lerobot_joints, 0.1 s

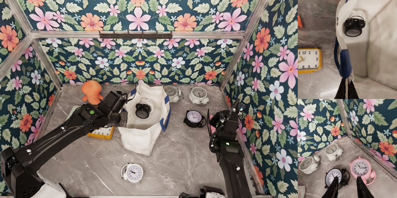R joints -10 55 41 -10 12 23, 324 -400 240, 83 -38 -41, -50 -83 -26, 29. L joints -42 89 84 -52 -10 -30, 314 65 229, 53 -21 -82, -19 -97 13, 3. Camera -124 -57 900, 64 0 -77, 0 -100 0
{"right_j1.pos": -10.1, "right_j2.pos": 54.8, "right_j3.pos": 40.9, "right_j4.pos": -10.0, "right_j5.pos": 12.3, "right_j6.pos": 23.1, "right_grip.pos": 31, "left_j1.pos": -42.2, "left_j2.pos": 88.7, "left_j3.pos": 84.3, "left_j4.pos": -51.9, "left_j5.pos": -9.9, "left_j6.pos": -30.3, "left_grip.pos": 3}

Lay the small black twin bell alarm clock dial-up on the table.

{"right_j1.pos": -11.8, "right_j2.pos": 58.8, "right_j3.pos": 58.0, "right_j4.pos": -30.2, "right_j5.pos": -1.6, "right_j6.pos": -0.3, "right_grip.pos": 33, "left_j1.pos": -41.7, "left_j2.pos": 88.4, "left_j3.pos": 83.3, "left_j4.pos": -51.4, "left_j5.pos": -9.6, "left_j6.pos": -30.4, "left_grip.pos": 0}
